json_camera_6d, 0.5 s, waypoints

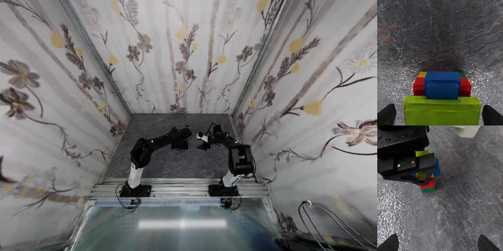R 84 145 889, -81 27 52, 15 -75 64, 77. L -71 188 920, -3 50 87, 100 1 2, 87. Camera 900, 1 -63 -78
{"right": {"position": [0.084, 0.145, 0.889], "rotation": [-0.563, -0.597, -0.571, 0.154, -0.755, 0.638], "gripper": 0.077}, "left": {"position": [-0.071, 0.188, 0.920], "rotation": [-0.002, -0.867, 0.499, 1.000, 0.011, 0.024], "gripper": 0.087}}

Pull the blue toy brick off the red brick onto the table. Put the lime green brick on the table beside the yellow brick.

{"right": {"position": [0.083, 0.145, 0.889], "rotation": [-0.563, -0.597, -0.572, 0.154, -0.755, 0.637], "gripper": 0.075}, "left": {"position": [-0.070, 0.153, 0.878], "rotation": [0.020, -0.871, 0.490, 1.000, 0.029, 0.010], "gripper": 0.088}}
